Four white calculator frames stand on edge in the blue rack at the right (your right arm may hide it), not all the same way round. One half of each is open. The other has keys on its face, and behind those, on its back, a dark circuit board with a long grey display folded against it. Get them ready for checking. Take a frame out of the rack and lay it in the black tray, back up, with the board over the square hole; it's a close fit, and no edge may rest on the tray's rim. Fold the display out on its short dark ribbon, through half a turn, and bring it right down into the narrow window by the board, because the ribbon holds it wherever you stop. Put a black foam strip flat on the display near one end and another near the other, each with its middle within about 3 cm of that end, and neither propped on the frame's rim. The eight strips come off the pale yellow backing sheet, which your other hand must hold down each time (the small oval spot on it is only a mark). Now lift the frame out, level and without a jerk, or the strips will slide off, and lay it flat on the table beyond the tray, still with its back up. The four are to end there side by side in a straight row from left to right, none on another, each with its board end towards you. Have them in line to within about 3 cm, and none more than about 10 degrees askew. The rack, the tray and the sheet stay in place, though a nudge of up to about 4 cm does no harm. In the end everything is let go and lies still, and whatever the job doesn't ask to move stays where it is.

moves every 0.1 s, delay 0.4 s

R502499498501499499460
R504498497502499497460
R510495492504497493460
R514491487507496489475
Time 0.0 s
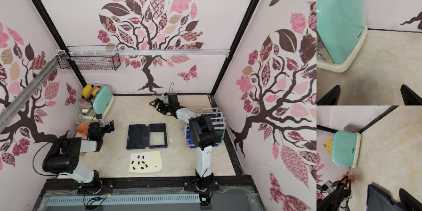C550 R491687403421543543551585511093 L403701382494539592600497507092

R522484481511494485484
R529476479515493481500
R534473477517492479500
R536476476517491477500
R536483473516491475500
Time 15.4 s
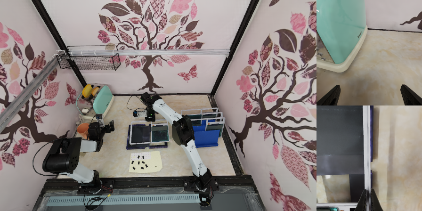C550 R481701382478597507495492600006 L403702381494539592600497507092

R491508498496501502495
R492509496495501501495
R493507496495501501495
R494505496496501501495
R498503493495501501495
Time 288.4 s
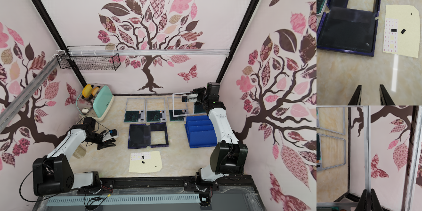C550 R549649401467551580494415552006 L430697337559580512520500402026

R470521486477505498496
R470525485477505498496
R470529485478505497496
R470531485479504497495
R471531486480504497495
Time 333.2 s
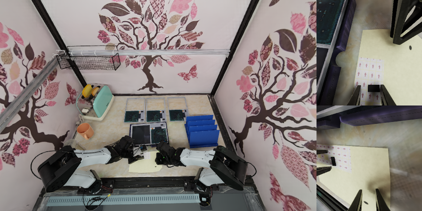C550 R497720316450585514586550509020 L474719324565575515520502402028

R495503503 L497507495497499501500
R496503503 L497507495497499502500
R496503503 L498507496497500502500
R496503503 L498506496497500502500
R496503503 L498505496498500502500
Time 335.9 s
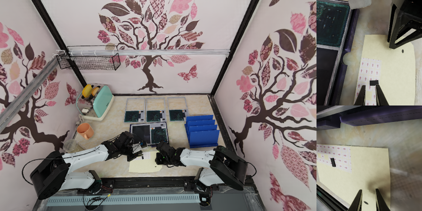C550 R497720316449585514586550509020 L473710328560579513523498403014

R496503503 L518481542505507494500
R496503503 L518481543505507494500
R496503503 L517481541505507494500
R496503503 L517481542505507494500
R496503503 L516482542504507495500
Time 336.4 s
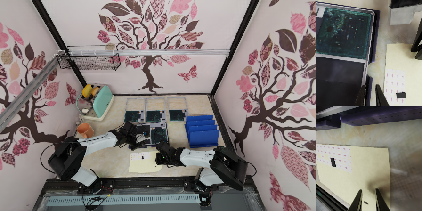C550 R497720316449585514586550509020 L477710343559580511520498402014

R496503503 L516482539504507495500
R496503503 L515483541504507495500
R496503503 L514484540503507495500
R496503503 L513484539503506495500
R496503503 L512486538503506495500
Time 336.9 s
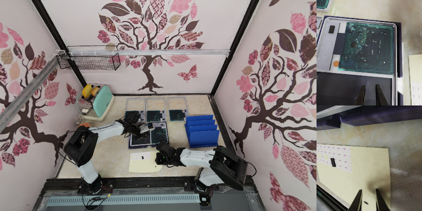C550 R497720316449585514586550509020 L483709360560579510517499401014

R496503503 L511488534503506496500
R496503503 L511489530503506496500
R496503503 L508496520502505495500
R496503503 L505500511502504495500
R496503503 L504502507502503495500
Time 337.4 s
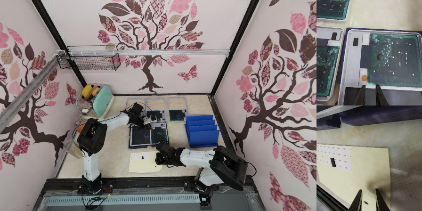C550 R497720316449585514586550509020 L487709374561579508513501401014

R496503503 L504500508503503495500
R496503503 L505496508503503494500
R496503503 L504493507503503494500
R496503503 L504491507503502494500
R496503503 L504490508504502494500
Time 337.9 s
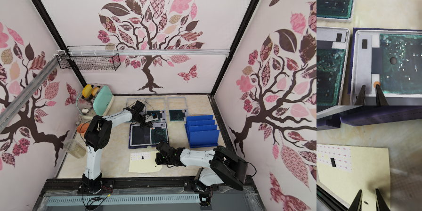C550 R497720316449585514586550509020 L488713378560580506511500401014

R496503503 L504490507504502494500
R496503503 L504491507503502495500
R496503503 L503493506503502495500
R496503503 L503495504502502497500
R496503503 L503499503502501498500
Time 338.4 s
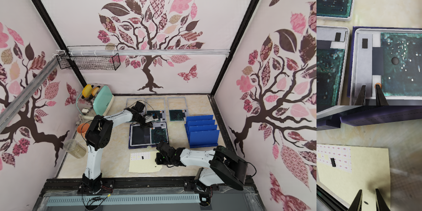C550 R497720316449585514586550509020 L488714378561579506510500401014

R496503503 L502503502
R496503503 L502504501
R496503503 L501507500
R496503503 L501509500
R496503503 L501508500
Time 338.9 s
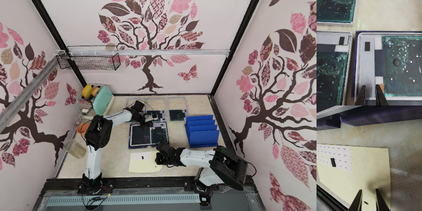C550 R497720316449585514586550509019 L489713380564577507509502400014

R496503503 L501506500
R496503503 L501503500
R496503503
R496503503
R496503503
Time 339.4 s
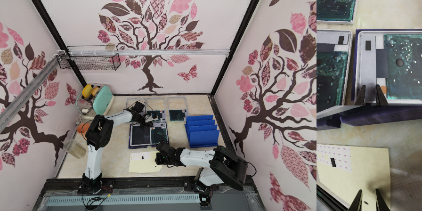C550 R497720316449585514586550509019 L489715380564577507509502400014

R496503503
R496503503
R496503503
R496503503
R496503503
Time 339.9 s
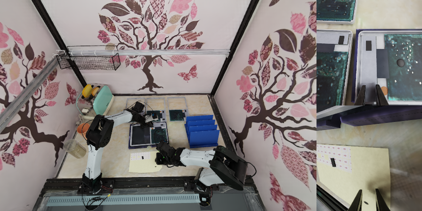C550 R497720316449585514586550509019 L489715380564576507509502400014

R496503503 L500497500500500500515
R496503503 L500495501500500500515
R496503503 L501490502500500500508
R496503503 L502486504
R496503503 L502476503
R496503503 L501467502
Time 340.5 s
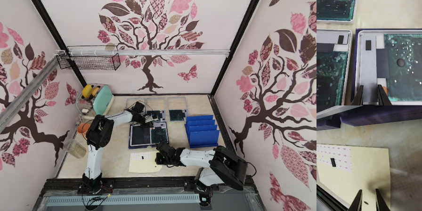C550 R497720316449585514586550509019 L489715380564576507509502400028

R496503503 L496471486501498500500
R496503503 L492474472501497500500
R496503503 L491475468501497499500
R496503503 L493476469503496498500
R496503503 L495479470505495498500
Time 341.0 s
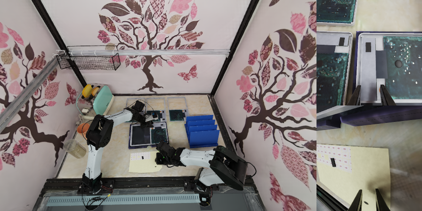C550 R497720316449585514586550509019 L488713378564577505509499400028

R496503503 L493484467504494499500
R496503503 L493483467505493499500
R496503503 L493482470506492498500
R496503503 L492483471506492498500
R496503503 L492484472505492498500
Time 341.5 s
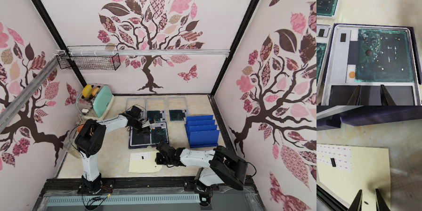C550 R497720316449585514586550509019 L483711360563577504511496401028

R496503503 L493485472505492498500
R496503503 L492487472505492499500
R496503503 L492488470504491499500
R496503503 L491488470504491499500
R496503503 L491489471504491499500
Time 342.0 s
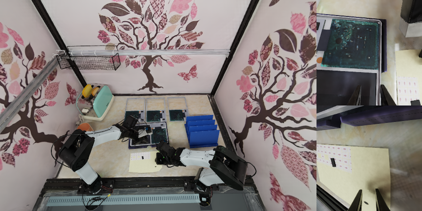C550 R497720316449585514586550509019 L479710345563577507515496401028

R496503503 L491492475504491499500
R496503503 L493495480504491499500
R496503503 L494498486503491499500
R496503503 L496497492503492499500
R496503503 L498499501504493498500
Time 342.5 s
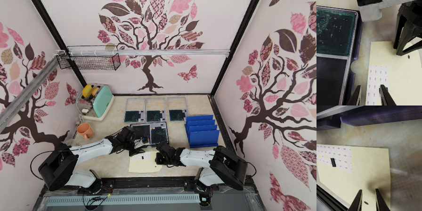C550 R497720316449585514586550509019 L475709328563577510519497402028

R496503503 L500500505505494498500
R496503503 L501501508505495498500
R496503503 L502501508505496498500
R496503503 L503501509504496498500
R496503503 L502503507504496499500
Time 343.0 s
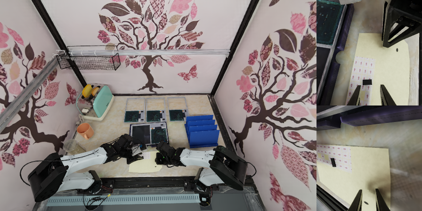C550 R497720316449585514586550509019 L473712321562578512523496403028

R496503503 L502502507504496499500
R496503503 L502500507504497499500
R496503503 L502497508504497498500
R496503503 L503495508504497498500
R496503503 L502494508504497499500
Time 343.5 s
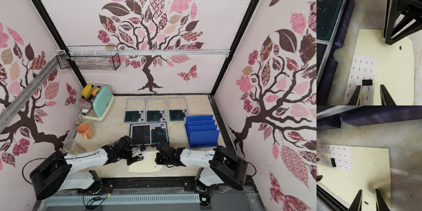C550 R497720316449585514586550509019 L472716321562577513524497403028

R496503503 L502494508504497499500
R496503503 L501495507503497499500
R496503503 L502495507503497499500
R496503503 L501495505502498499500
R496503503 L501496503
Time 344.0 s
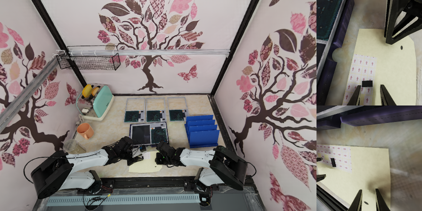C550 R497720316449585514586550509019 L473716321562577514524498403028

R496503503 L501496502
R496503503 L501497501
R496503503 L501497501
R496503503 L501498500
R496503503
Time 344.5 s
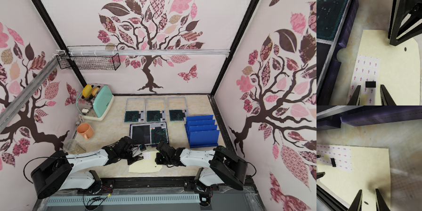C550 R497720316449585514586550509019 L473716323562576517527499404028

R496503503
R496503503
R496503503 L501505499500499500510
R496503503 L501509498500499500510
R496503503 L500512498500498500505
R496503503 L497514498
R496503503 L496515498
R496503503 L497514499
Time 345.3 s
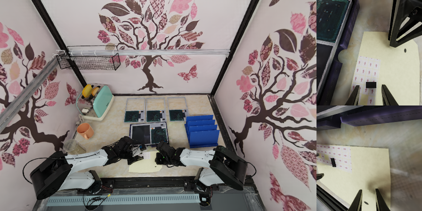C550 R497720316449585514586550509019 L474715323564575518527500404037

R496503503 L497515498
R496503503 L497514497
R496503503 L497513497
R496503503 L497512498
R496503503 L496512498
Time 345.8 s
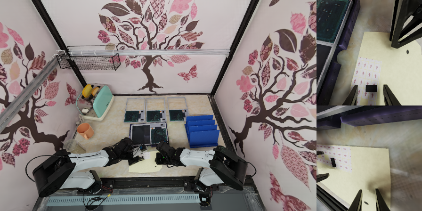C550 R497720316449585514586550509019 L474718323563575519528500404037

R496503503 L496511497
R496503503 L496509497
R496503503 L496509497
R496503503 L495509497
R496503503 L495509496
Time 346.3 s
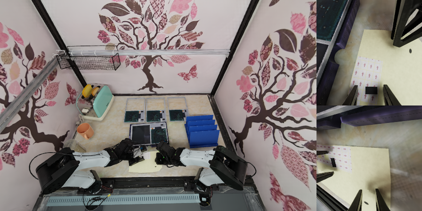C550 R497720316449585514586550509019 L474719323564575519528501404037

R496503503 L495508497
R496503503 L497505498
R496503503 L499502500
R496503503 L499502499
R496503503 L499502499
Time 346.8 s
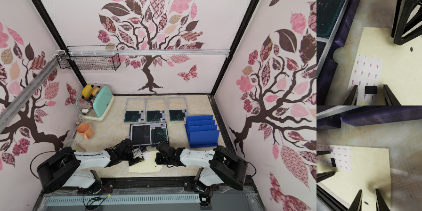C550 R497720316449585514586550509019 L473721322563575519528500404037

R496503503 L499502499
R496503503
R496503503
R496503503
R496503503 L499501499500500501476
R496503503 L499501499500500501476
R496503503 L499501498499501501487
R496503503 L499501497498501501495
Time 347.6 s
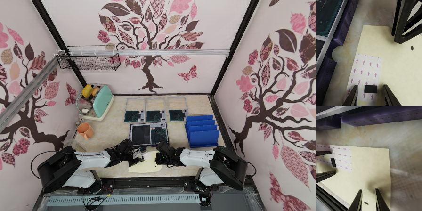C550 R497720316449585514586550509019 L473721323563575519529500404032

R496503503 L499501497498501501495
R496503503 L499501497
R496503503 L499497497499501501506
R496503503 L499493497
R496503503 L499483497
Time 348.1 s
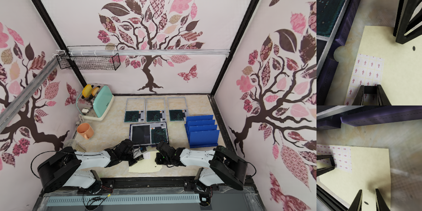C550 R497720316449585514586550509019 L473721323563575520529501404018

R496503503 L500474499
R496503503 L504465502
R497503503 L506461504502501497500
R496503503 L506465508502501497500
R496503503 L506469512
R497503503 L509476526502503498500
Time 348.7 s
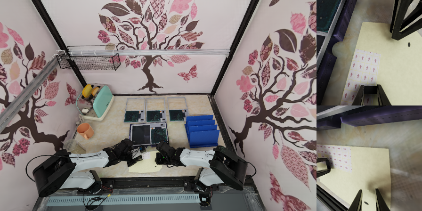C550 R497720316449585514586550509019 L472716322561577518529499404018

R496503503 L512481539503505498500
R496503503 L513487541503506498500
R496503503 L515488541504507497500
R496503503 L516486541505508496500
R497503503 L516485541506508496500
